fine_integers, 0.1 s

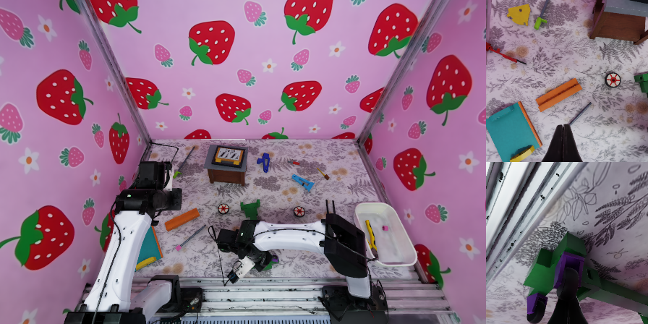R 125 9 47, 12 -18 -98, 75 66 -3, 0. L 264 302 222, 50 0 -86, 0 -100 0, 0. Camera -122 61 885, 64 0 -77, -1 -100 -1
12466,880,4707,12207,26908,-1648,0,26444,30156,22194,30317,-72,8201,0

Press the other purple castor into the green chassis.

12183,1343,5490,12313,27076,-1200,0,26453,30151,22191,30322,-96,8214,0
